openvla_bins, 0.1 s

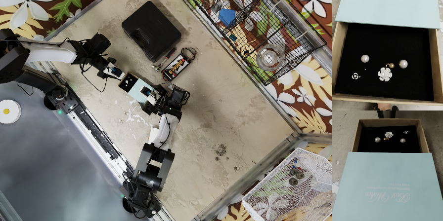R -92 -71 909, -70 -42 57, 57 -82 9, 92. L -220 -156 924, 58 44 68, -53 85 -9, 14. Camera 924, 0 -9 -100

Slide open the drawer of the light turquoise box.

129 128 126 128 128 128 255 127 127 127 127 128 128 56
